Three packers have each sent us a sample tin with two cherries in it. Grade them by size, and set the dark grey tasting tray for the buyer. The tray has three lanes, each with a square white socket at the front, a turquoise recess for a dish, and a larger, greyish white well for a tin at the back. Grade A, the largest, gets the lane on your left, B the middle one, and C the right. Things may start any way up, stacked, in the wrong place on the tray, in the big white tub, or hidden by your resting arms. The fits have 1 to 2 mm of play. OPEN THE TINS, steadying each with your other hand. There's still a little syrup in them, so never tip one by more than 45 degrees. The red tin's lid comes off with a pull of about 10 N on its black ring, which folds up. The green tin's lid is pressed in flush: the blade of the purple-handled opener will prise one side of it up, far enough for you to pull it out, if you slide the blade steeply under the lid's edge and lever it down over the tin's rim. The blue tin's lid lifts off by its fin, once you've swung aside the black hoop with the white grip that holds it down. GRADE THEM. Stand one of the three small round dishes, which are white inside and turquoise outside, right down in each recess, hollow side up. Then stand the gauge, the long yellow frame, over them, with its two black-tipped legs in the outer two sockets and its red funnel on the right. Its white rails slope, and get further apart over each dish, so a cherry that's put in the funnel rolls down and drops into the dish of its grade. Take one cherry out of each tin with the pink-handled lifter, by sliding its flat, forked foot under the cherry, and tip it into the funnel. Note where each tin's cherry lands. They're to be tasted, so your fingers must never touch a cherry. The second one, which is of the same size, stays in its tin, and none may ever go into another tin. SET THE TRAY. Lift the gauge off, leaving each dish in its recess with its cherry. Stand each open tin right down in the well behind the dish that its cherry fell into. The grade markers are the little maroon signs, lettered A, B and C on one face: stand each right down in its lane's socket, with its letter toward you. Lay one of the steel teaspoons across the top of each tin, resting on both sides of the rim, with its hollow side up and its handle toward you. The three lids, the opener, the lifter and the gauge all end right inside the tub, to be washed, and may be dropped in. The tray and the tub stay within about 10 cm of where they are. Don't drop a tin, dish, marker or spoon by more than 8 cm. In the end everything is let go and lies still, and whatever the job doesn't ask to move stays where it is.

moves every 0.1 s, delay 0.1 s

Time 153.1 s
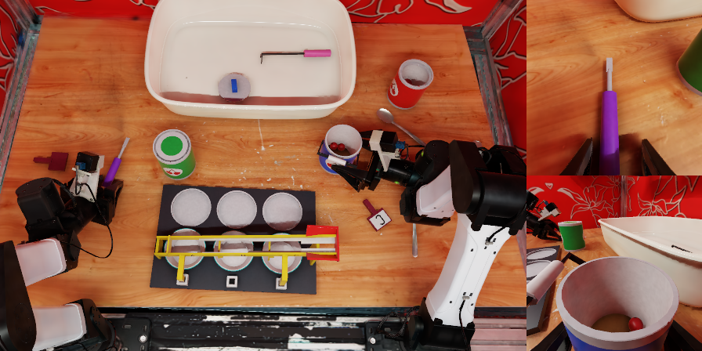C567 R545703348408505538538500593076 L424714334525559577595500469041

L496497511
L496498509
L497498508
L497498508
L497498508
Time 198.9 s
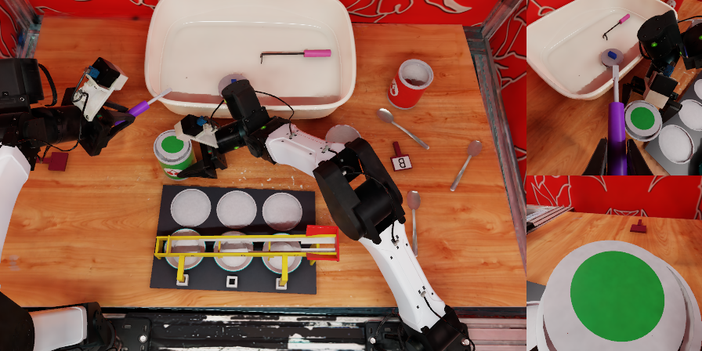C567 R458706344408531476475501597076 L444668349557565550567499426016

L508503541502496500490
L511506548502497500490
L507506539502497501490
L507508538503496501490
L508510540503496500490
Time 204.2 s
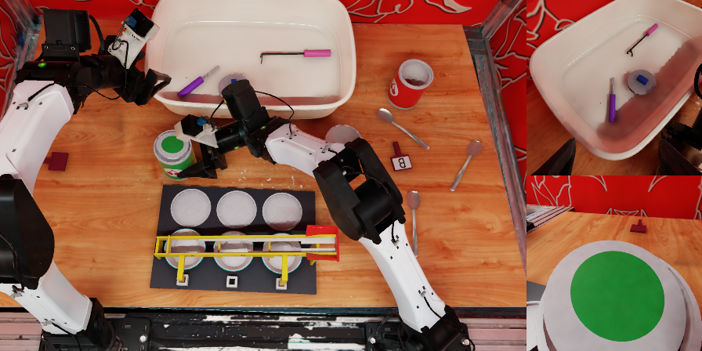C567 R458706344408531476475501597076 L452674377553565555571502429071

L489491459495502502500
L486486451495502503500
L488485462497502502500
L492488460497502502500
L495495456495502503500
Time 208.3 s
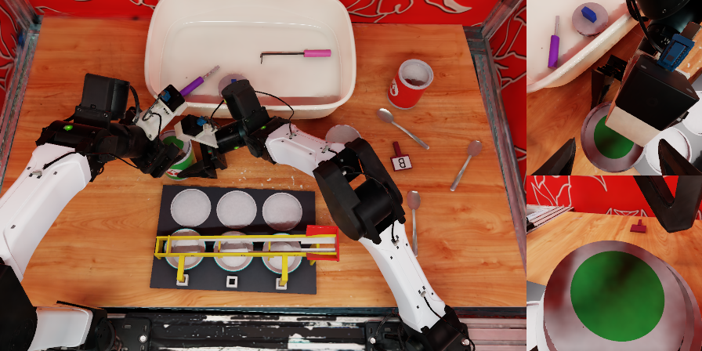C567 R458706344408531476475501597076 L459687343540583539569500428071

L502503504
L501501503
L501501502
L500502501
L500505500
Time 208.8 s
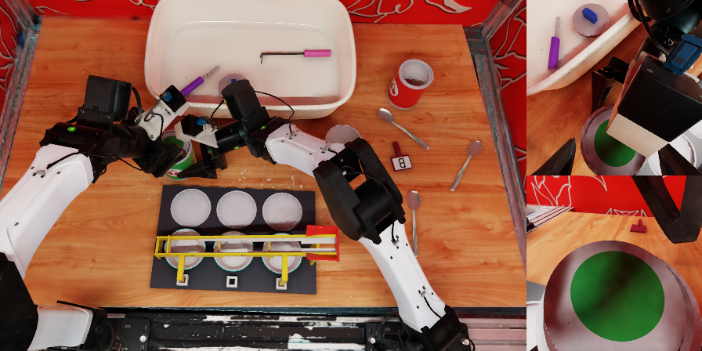C567 R458706344408531476475501597076 L460688344541582540569501428071

L500508500
L500507500
L500507500
L500507501
L500506501
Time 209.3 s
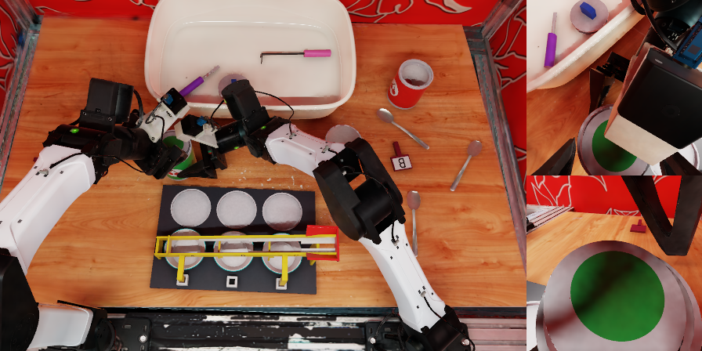C567 R458706344408531476475501597076 L460690344540582540569501428071

L500504501
L500502501
L500502500
L500502500
L500502499
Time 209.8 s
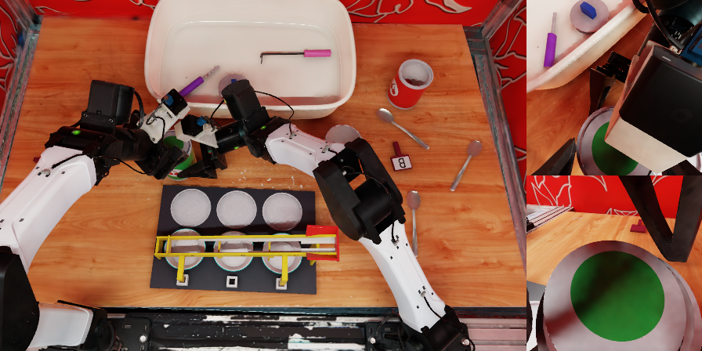C567 R458706344408531476475501597076 L460691344541582540569501428071

L500502499
L500502499
L500502499
L500502499
L500502499
L500502499
L500502499
L500502499
L500502499499501500460
L500502499499501500460
L499502498498501500460
L499502498498500500460
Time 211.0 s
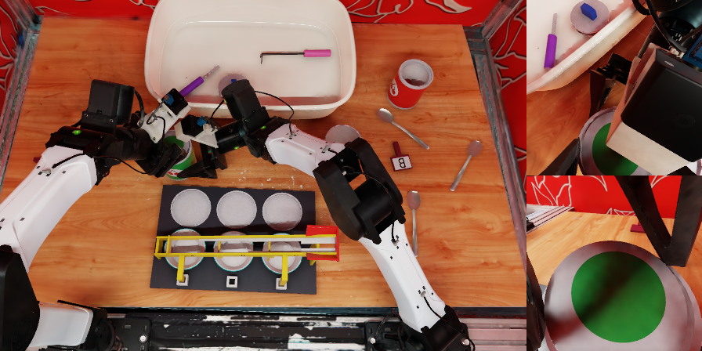C567 R458706343408531476475501597076 L460691345541582541570501428063

L499502498498500500460
L499498498
L499494498
L498489497
L497483497
L494475496
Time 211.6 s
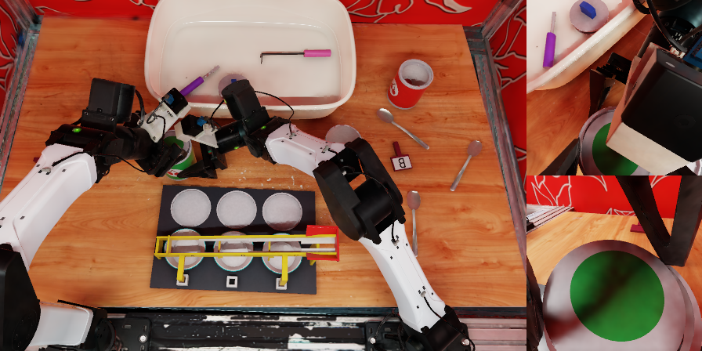C567 R458706343408531476475501597076 L460691344540583539569500428063

L492467496
R501500502 L490467495500501501490
L489467496501501502490
R501500502 L488471493500501504490
R501500502 L487476491499500506490
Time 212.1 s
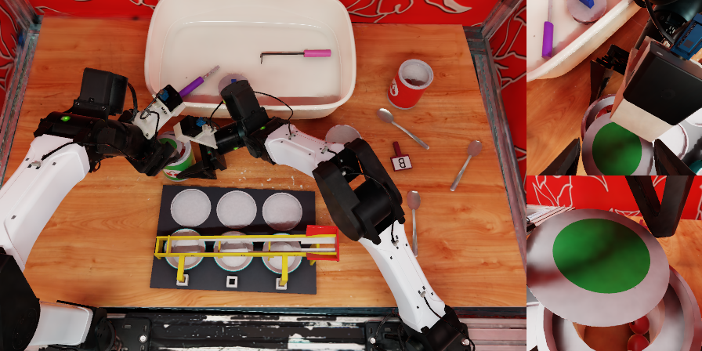C567 R458706343408530475474501597076 L457688342539586533569497428063

R501500502 L486476489499500507490
L486476490500500507490
L488476493501500506490
L489477494502500505490
L490478495502499505490
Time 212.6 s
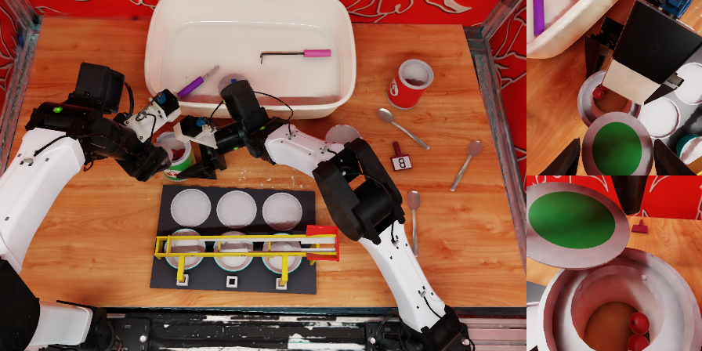C567 R458706343408530475474501597076 L453686337532592524568495427063

L490479495502499505490
L490479495502499505490
L491479495503499504490
L492479497503500504490
L494479501505500502490
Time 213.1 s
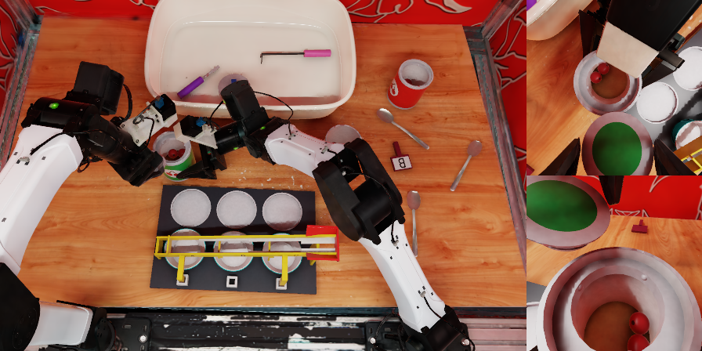C567 R458706343408530475474501597076 L450685332525595518569495428063

L496478504507500501490
L498480506507500500490
L498480507508500500490
L498479507508500500490
L498479508508500500490
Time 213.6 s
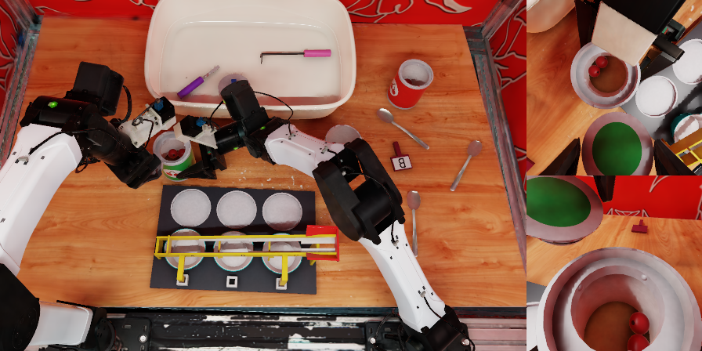C567 R458706343408530475474501597076 L449685331524596516569495428063

L499481507508499499490
L499486504506499499490
L499494502
L500499502
L500502502
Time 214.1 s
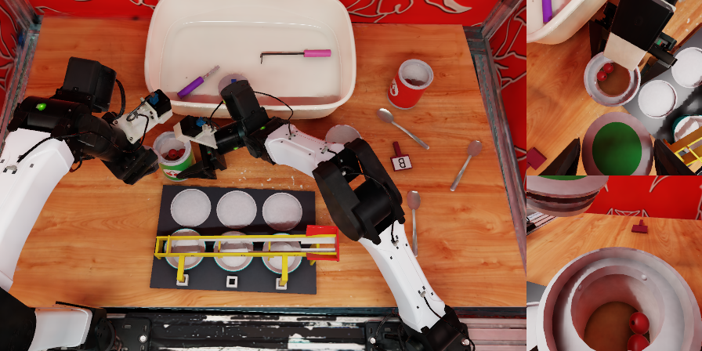C567 R458706343408530475474501597076 L449679333524594523569500427063

L500502502
L500501502
L500502501
L500502501
L500502500
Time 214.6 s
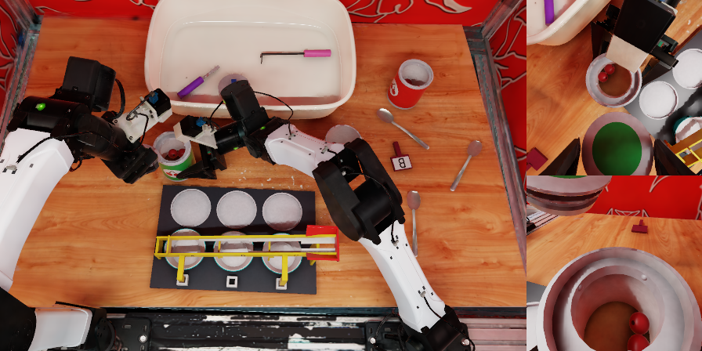C567 R458706343408530475474501597076 L449679333524594524569500428063

L500502500
L500502499
L500502499
L498483500
L496464501
L499447512504499496490
L503443518508497491490
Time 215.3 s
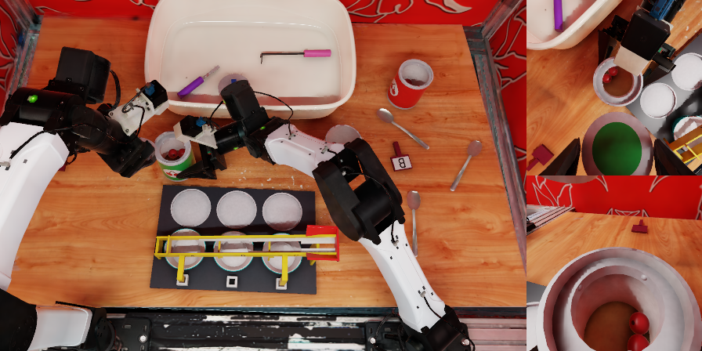C567 R458706343408530475474501597076 L448672336524593526570502429063

L509455525510497487490
L515465532510497484490
L519478539510498484490
L521484546512499484490
L520487546513499485490
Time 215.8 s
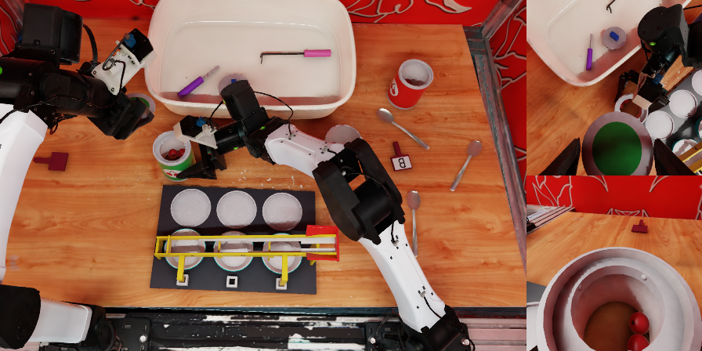C567 R458706343408530475474501597076 L451657347535584540573502432063

L520490548514499485490
L520492550515500485490
L520495549515500485490
L519505548512501487490
L519512546509501490490
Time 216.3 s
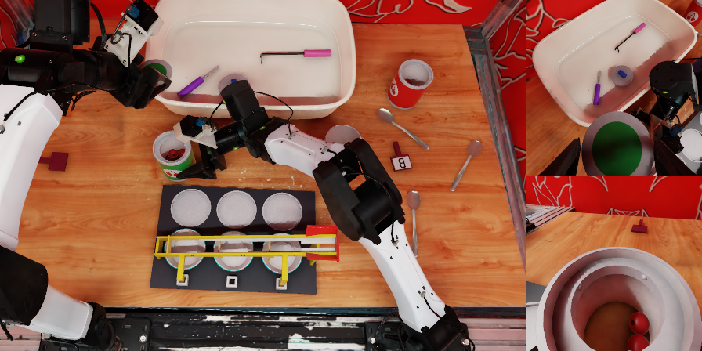C567 R458706343408531475474501597076 L457656364546572552575500434063

L519514544508501491490
L519519541507501494490
L518520538506501495490
L519521535505502496490
L519525532505502497490
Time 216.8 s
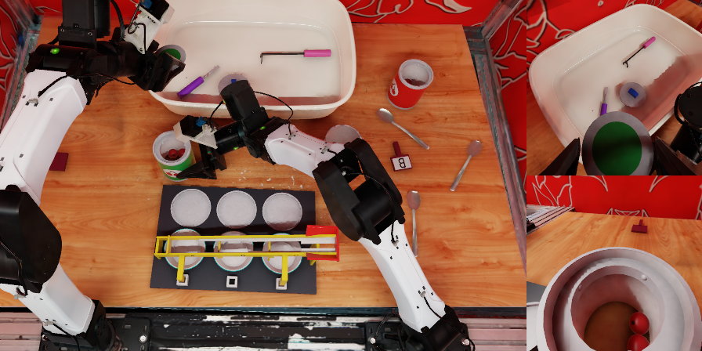C567 R458706343408531475474501597076 L461667379550567555576498435063

L518525530505502497490
L517521528506502498490
L514513521506502498490
L512512516505502498490
L511510513505501498490
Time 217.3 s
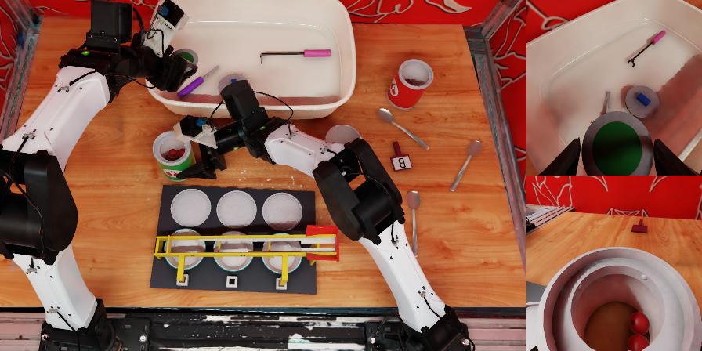C567 R458706343408531475474501597076 L464679386551567555575497434063

L511513511505501498490
L510517508503501499490
L510519505
L509516505
L508514505
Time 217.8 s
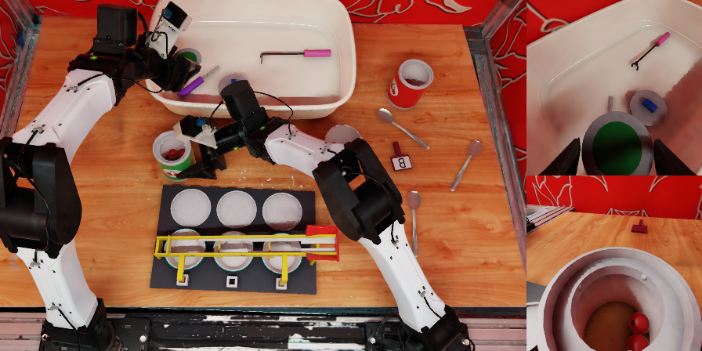C567 R458706343408531475474501597076 L465683390551564557575498434063

L508514504
L508515503
L508515503
L507512502
L507509501
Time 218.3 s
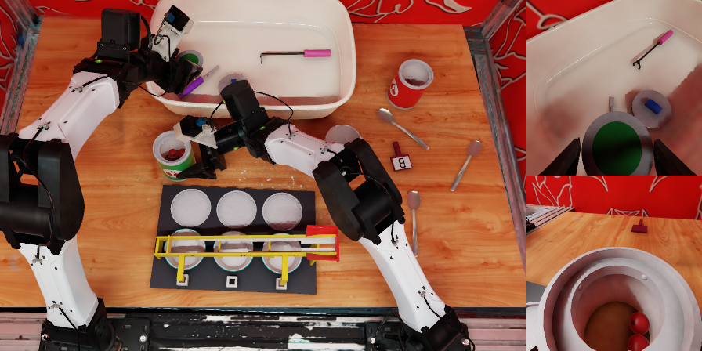C567 R458706343408531475474501597076 L466686391551563558575499434063

L507507501
L507507501
L507507500
L507507500
L506507500
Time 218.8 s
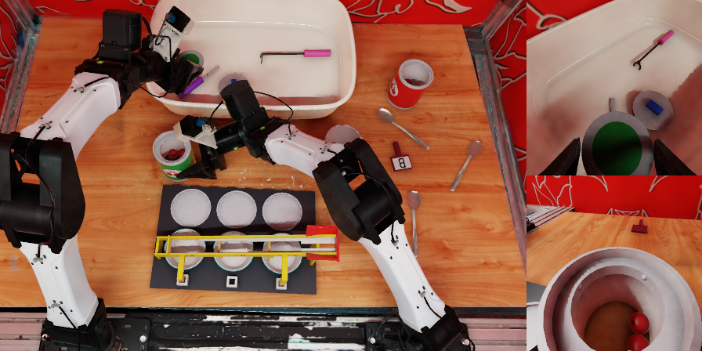C567 R458706343408531475474501597076 L466687391552563558575499434063

L503504500
hold
hold
hold
hold
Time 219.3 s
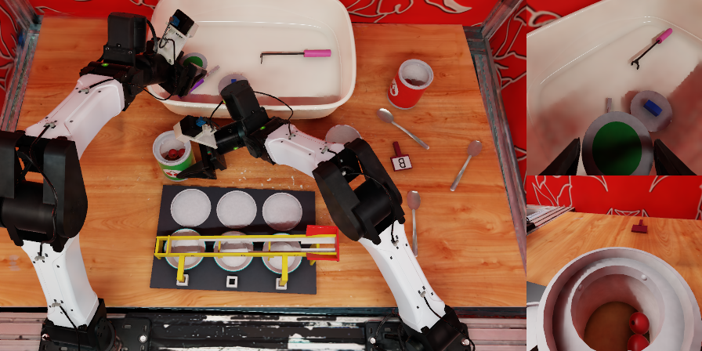C567 R458706343408531475474501597076 L468689391552563557575499434063

hold
L499500500500500500526
L499499500500500500526
L500500500500500500523
hold
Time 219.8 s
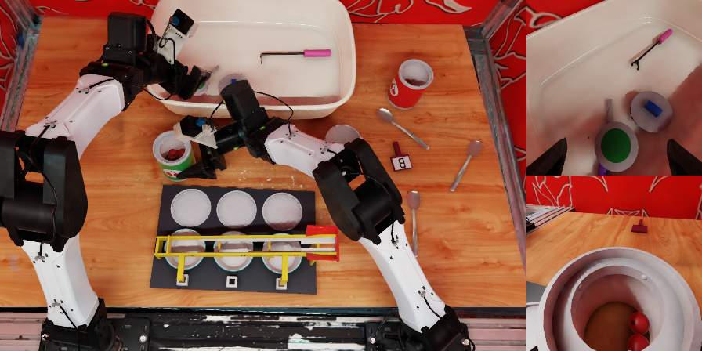C567 R458706343408531475474501597076 L468688391552563558575499434087

hold
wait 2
L496496495
L492491491
L489486486
L487477484
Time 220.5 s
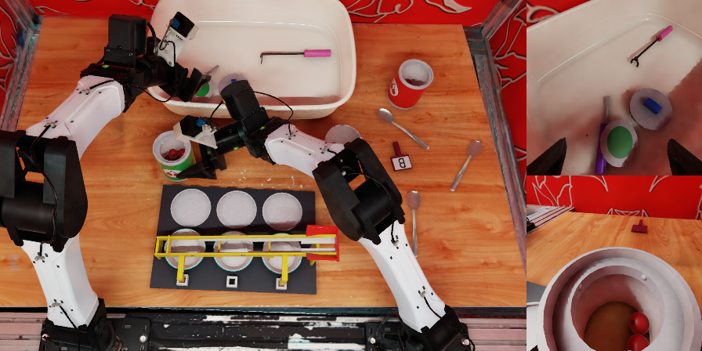C567 R458706343408531475474501597076 L467690390552564557575498434087

L489473488
L494476493503502499500
L499484495502503499500
L500490494
L500490495
